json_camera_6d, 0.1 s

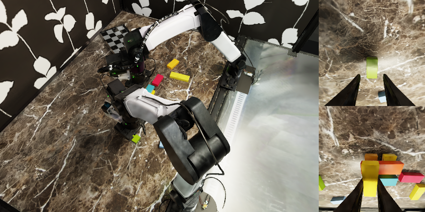R -80 -59 869, 0 56 83, 42 -75 50, 28. L -105 94 765, -14 48 87, 55 -69 47, 50. Camera 740, 0 -56 -83
{"right": {"position": [-0.080, -0.059, 0.869], "rotation": [-0.907, -0.349, 0.237, 0.422, -0.754, 0.503], "gripper": 0.028}, "left": {"position": [-0.105, 0.094, 0.765], "rotation": [-0.821, -0.545, 0.171, 0.554, -0.688, 0.468], "gripper": 0.050}}

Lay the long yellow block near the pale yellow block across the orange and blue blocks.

{"right": {"position": [-0.078, -0.055, 0.873], "rotation": [-0.906, -0.348, 0.240, 0.422, -0.756, 0.500], "gripper": 0.016}, "left": {"position": [-0.105, 0.094, 0.765], "rotation": [-0.821, -0.545, 0.171, 0.554, -0.688, 0.468], "gripper": 0.050}}
